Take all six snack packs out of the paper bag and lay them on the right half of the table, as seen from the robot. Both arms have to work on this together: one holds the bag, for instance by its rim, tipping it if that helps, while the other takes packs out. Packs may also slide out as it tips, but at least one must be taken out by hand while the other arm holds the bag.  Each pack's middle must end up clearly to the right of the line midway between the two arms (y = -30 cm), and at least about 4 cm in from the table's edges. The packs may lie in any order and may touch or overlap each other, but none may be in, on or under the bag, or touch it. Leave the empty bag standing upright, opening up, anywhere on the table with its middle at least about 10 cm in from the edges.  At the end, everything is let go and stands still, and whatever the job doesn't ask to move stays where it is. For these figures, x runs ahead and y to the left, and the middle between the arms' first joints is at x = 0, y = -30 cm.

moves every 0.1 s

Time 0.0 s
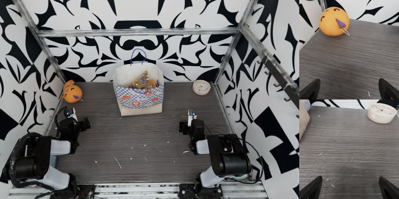C551 R561707376502550586600492502091 L396701377482542589598496522091

R499486498499498504469 L511482502497500500460
R499471497498496507469 L522464504495501500460
R498456497498495510483 L530445508494501499471
R497448499498495513500 L531439508493499499492
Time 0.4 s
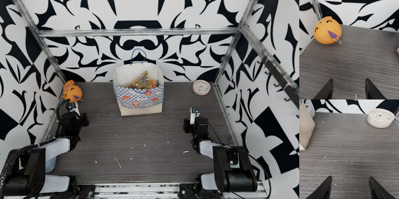C551 R562697376497549587600497505060 L404687380485541590598496518046

R494456496494493514500 L527453501487497499500
R493466490490493514500 L526465495482496499500
R492469488488492515500 L525468493481496500500
R491466488489492515500 L524464494483496500500
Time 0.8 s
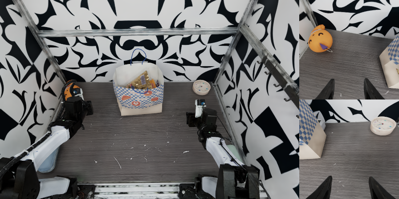C551 R562683375487551585599509510060 L415669384487549586598496517045

R492462488490492515500 L524465496485497501500
R491460488492492515500 L523471497485497501500
R491458487492492515500 L523478499484497501500
R491457487493492515500 L524478501485497501500
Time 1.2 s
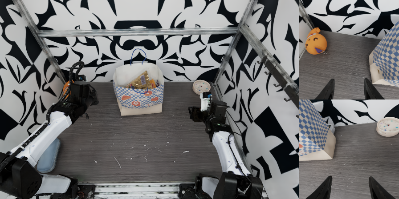C551 R561670374475554581596522515060 L425655387488557581599497517045

R491455488493492515500 L531475509486497501500
R490455487493492516500 L538472514487497501500
R490461488493492515500 L537481517488497502500
R491469489492493514500 L531492514489496502500
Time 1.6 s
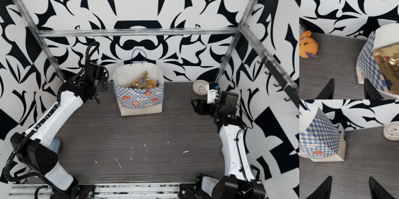C551 R561655373464552578592534520060 L440644396490563577599497516045

R491476489492493512500 L521502510489496503500
R492484491494495510500 L511505504491496503500
R493484492495496508500 L509502504493497503500
R494485493496496507500 L508500503495497502500
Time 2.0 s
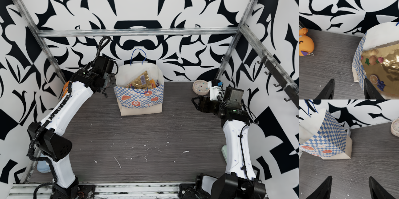C551 R560650371457553573588542521060 L447644400488569572599499517045

R496482495498497506500 L510497506496498502500
R496484496498497506500 L509501505496498502500
R496486496498497505500 L507503503496498502500
R497487497499498505500 L505504501496498502500
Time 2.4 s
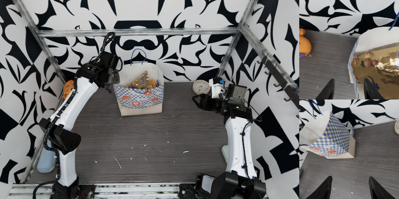C551 R559646370454553571586546522060 L450643403489570571598499517045

R497488497499498504500 L504503501497498502500
R497488497499498504500 L504501501497498502500
R498487498500498504500 L505501502497498502500
R498488498500498503500 L504502501497499503500
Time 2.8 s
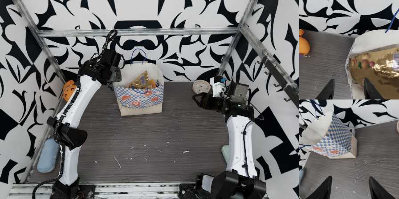C551 R559644370452552570585548522060 L453642405489570570598498518045

R498491498500499503500 L501506498497499503500
R498492499 L498508495496499503500
R498493499 L498506496497498503500
R498493499 L498504497498498503500
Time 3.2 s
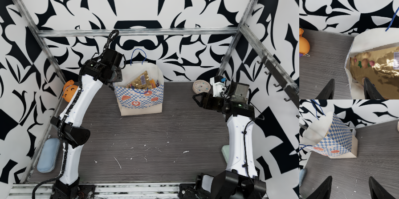C551 R559644370452552570585549522060 L453642405488571569598499518045

R498493499 L498503498
R498493499 L499504498
R499494499 L499503499
R499495500 L499503500
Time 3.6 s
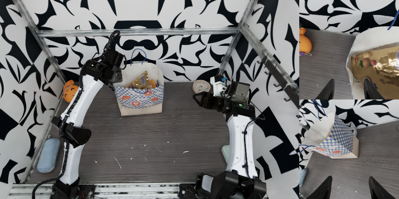C551 R558642369451551570584549523060 L453643404486572568598501519045

R500498500
hold
hold
hold
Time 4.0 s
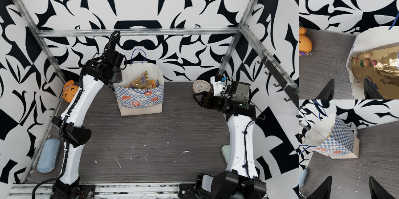C551 R558642369450551570583550523060 L453643404485572568598502519045

hold
hold
hold
L501498501
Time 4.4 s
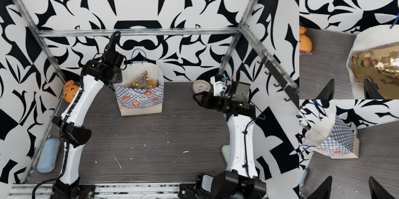C551 R558642369450551570583550523060 L452644404485572567598502519045

L501498501
L500509505498501498492
L500521508495502498492
L499528510493502498495
L500527511493503497500
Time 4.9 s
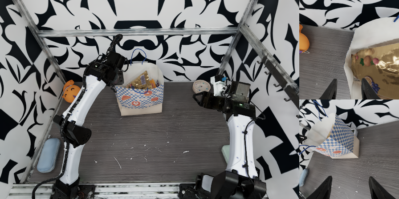C551 R558642369450551570583550523060 L454649405486575564598503518037

L498523512494502497500
L497518509495502498500
L498516507495502498500
L499512505496503498500
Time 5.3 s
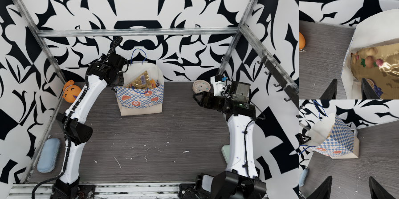C551 R558642369450551570583550523060 L453655408487578561598502518037

L498511505496502498500
L498511505497502498500
L497511506497502499500
L497511505497502499500
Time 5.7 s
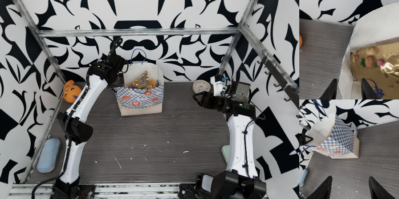C551 R558642369450551570583550523060 L453658408489580559599501517037

L497510505497502499500
L497510505497502499500
L497510504497502499500
L497509503497502500500
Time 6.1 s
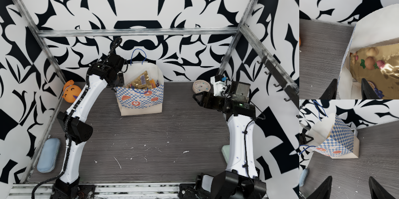C551 R558642369450551570583550523060 L453659409490580559599500517037

L497508502496502500500
L497508501496501500500
L497508500496501500464
L496506498497501500464
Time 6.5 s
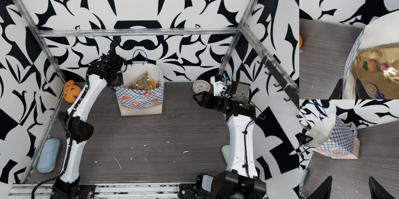C551 R558642369450551570583550523060 L452659411489580559598501518011

L502506498497503500482
L504508494496503500500
L503508495496502500500
L503508495496502500500
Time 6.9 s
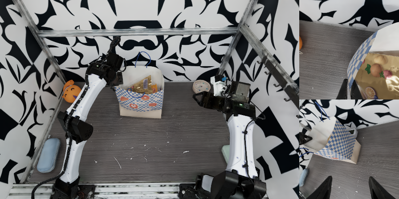C551 R558642369450551570583550523060 L451658411489579560598501517004

L503507495496501500497
L503507495496501500497
L502507496496501500497
L501506497497501499497
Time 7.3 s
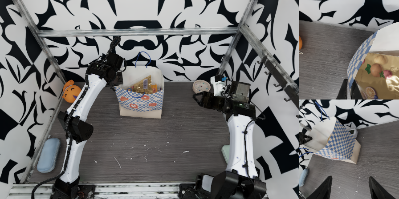C551 R558642369450551570583550523060 L451658411489580560599501517004

L501506497497501499497
L502506496497501499497
L502506496
L502506496
L502506496
L502506496
L502506496
L502506496
L502506496
L502492490500502503497
L503479484502504507497
L501475483503505507497
L503462477506506511497
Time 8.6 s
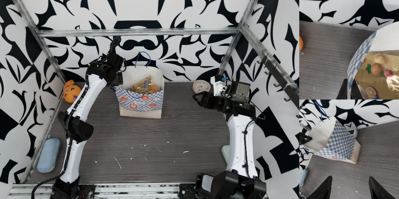C551 R558642369450551570584550523060 L451658411488579559599503516004

L504449472508508514497
L504446471509508514497
L507435469512511515497
L507427473517511517497
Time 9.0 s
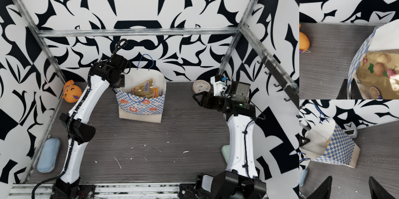C551 R558642369450551570584550523060 L454656405483579559599513512004

R500500500500500500508 L503430478517509514497
R485500499497504503508 L503424477519510516497
R485500499497504503505 L497431480517509514497
R472500497495507505500 L496427479519509516497
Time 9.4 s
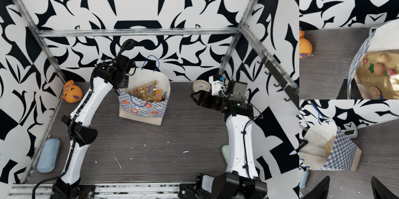C551 R556642370451552570583552519068 L459651402482575563598519505004

R479501496496506504500 L492431482518507515497
R471502495494509507500 L494428482521507517497
R468502496493513508500 L496426482524507519497
R474504496494511507500 L492430485523506517497
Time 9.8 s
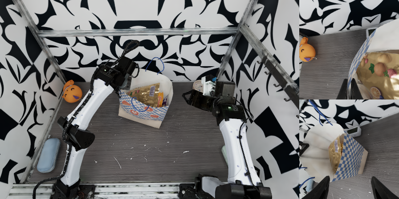C551 R545641369451553569581558512068 L463646398483571569597525499004

R487502498496509505500 L488434489521504516497
R488502500496512505500 L489437489521503518497
R474504499493514507500 L490437486523503520497
R473503497495510506500 L488438486523502520497
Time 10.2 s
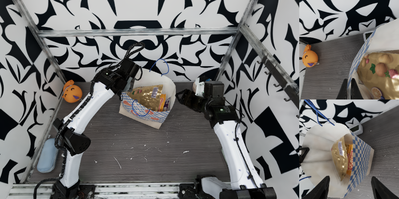C551 R536642368454555570578562503068 L467642395484564575595531494004

R475502497495512507500 L491440486523502521497
R481502499495514506500 L490445488522501522497
R479502498495514506500 L488449489522499523497
R485501499496510505500 L483452492520497521497
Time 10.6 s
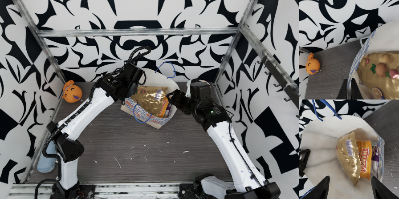C551 R528642366456556570574567493068 L473638392488556582593536489004

R491501502497511504500 L478456496517494520497
R492500503498510503500 L473460499514492518497
R488498502498508503500 L469462499513490517497
R489496502499507503500 L469463500513490517497
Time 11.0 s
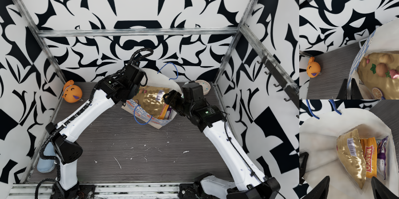C551 R524643366459558571571569484068 L475637391489554584592538488004

R492495503500506503500 L469463500513490517497
R493497502500506502500 L468464500513490517496
R492497501500505502500 L467465500512489516496
R491496501500505502500 L466467500512489515496
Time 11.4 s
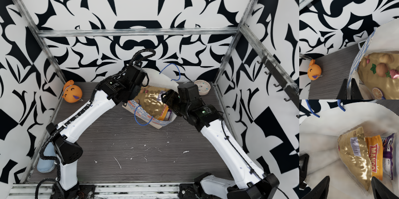C551 R521643366461559571569570480068 L477635391490552585590541486004

R493496501500504501500 L464469500511488514496
R497497502501503501500 L465471500510487512496
R499498501 L468474500510487509496
L474479502509487505496
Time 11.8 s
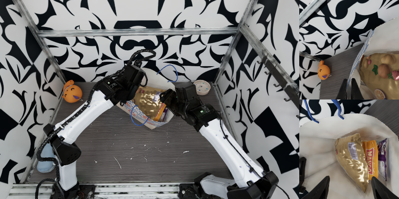C551 R520642366462558572567571478068 L473632390484548586585551487005

L480482503509489502496
L485485504508490499496
L489486504508491497495
L491488504507492496495
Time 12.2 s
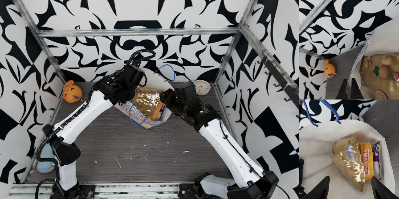C551 R520642367463558572567571478068 L469631390478546586583555492005

L494489504507494496495
L497490504506495495495
L500491503505497494495
L503492503505498494495
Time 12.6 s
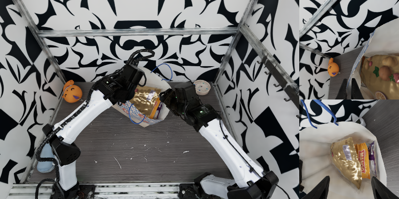C551 R520642367463557573567571478068 L467630390473543586582557497005

L505493502504500493495
L506494502504500494495
L506494502504500494495
L506494502503500494495
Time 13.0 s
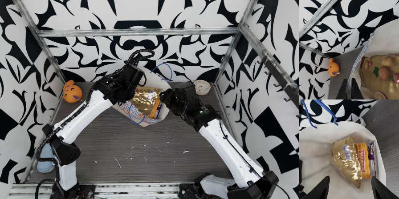C551 R520642367463557573567571478068 L467630390473543586582557497005

L505494502503500494495
L505495502503500495496
L505495502503501495496
L505496502502501496496
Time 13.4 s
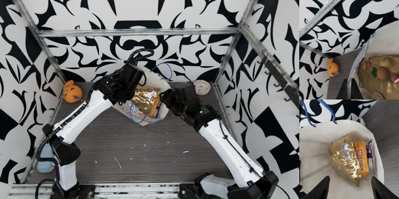C551 R520642367463558573567571478068 L467629390473542587583555499005

L505497501501501497496
L505498501501502497496
L504499500500502497496
L504499500
L504499500
L504499500
L504499500
L504499500
L503499500
L503499500
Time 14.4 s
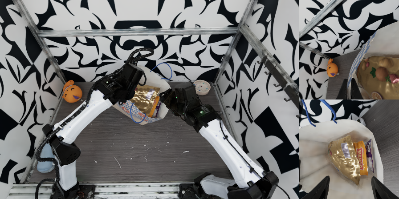C551 R520642367463557573567571478068 L467629391474541587584555499004

L503499500
L503499500
L502499500
hold
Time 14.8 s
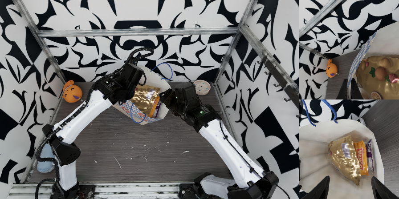C551 R520642367463557573567571478068 L467628391475542587584554499004

hold
hold
hold
hold
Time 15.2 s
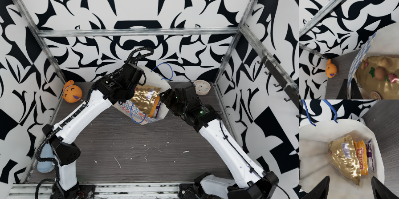C551 R520642367463558573567571478068 L468628391476542587585553498004

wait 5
R492512506499498497500
R484523512499496495500
R482525514500496495500
R481531519500496493500
R480529522501496493500
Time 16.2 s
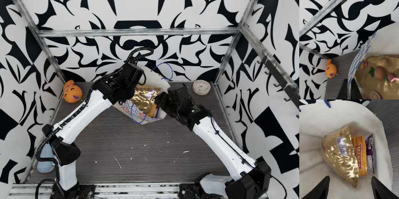C551 R514651369461561569572567480068 L468628391476542587585553498004

R483522521503497494500
R482525522503497495500
R481527523503498495500
R485518520503499497500
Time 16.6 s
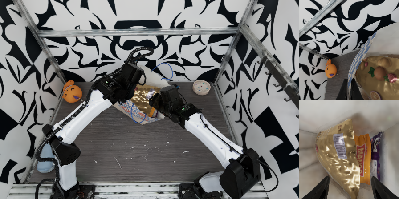C551 R508658374460562568575564485068 L468628391476542587585553498004

R487520521503500498500
R490523521502501500500
R493518518
R492518518
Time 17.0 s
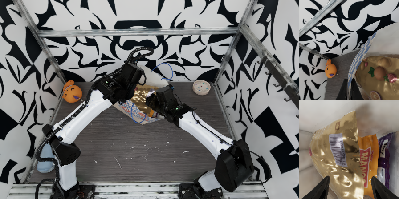C551 R504664378460561568575565486068 L468628391476542587585553498004

R492514518503501501500
R491514518503501502500
R494512514
R494510513
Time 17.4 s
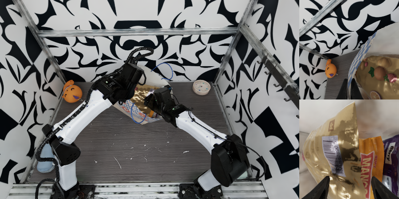C551 R502667381459560569574566487068 L468628391476542587585553498004

R494507512
R494509512502501502500
R494511511
R494510511
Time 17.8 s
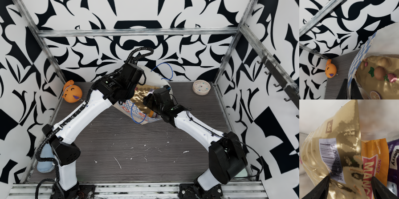C551 R501669383458558570574567488068 L468628391476542587585553498004

R494510511
R494508511501501502500
R495506509
R497505507
